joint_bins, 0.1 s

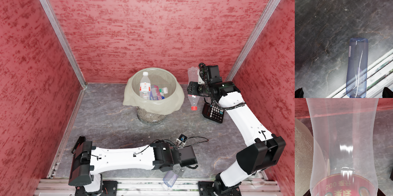R joints 15 94 97 -50 1 16, 432 -198 286, 67 13 -73, 2 -99 -16, 60. L joints -82 97 85 -59 -17 -43, 103 -61 174, 34 -26 -91, -60 -80 0, 89. Camera -112 55 880, 63 0 -78, 1 -100 0

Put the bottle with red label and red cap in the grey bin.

130 128 133 129 130 128 54 126 130 128 129 129 128 255
